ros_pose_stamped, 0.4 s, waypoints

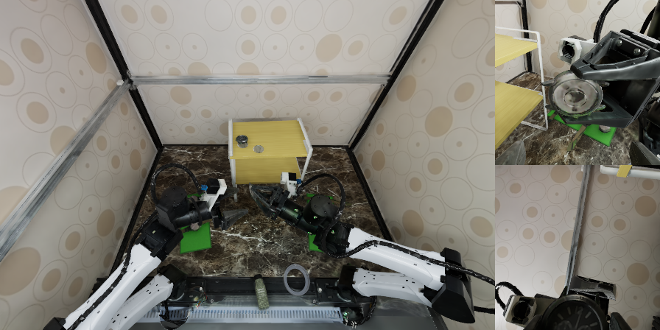R 202 26 362, 49 86 10, 17 2 -99, 47. L 184 74 343, 34 -94 -8, -94 -34 6, 77. Camera -119 53 876, 64 0 -77, 0 -100 1
right_pose: {position: {x: 0.2019, y: 0.0265, z: 0.3617}, orientation: {x: -0.659, y: 0.128, z: -0.238, w: 0.702}}
right_gripper: {position: 0.0470}
left_pose: {position: {x: 0.1839, y: 0.0745, z: 0.3426}, orientation: {x: 0.612, y: -0.404, z: 0.544, w: 0.408}}
left_gripper: {position: 0.0767}

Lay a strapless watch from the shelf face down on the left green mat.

right_pose: {position: {x: 0.2055, y: 0.0298, z: 0.3645}, orientation: {x: -0.645, y: 0.131, z: -0.245, w: 0.712}}
right_gripper: {position: 0.0414}
left_pose: {position: {x: 0.1883, y: 0.0747, z: 0.3664}, orientation: {x: 0.588, y: -0.400, z: 0.578, w: 0.401}}
left_gripper: {position: 0.0774}
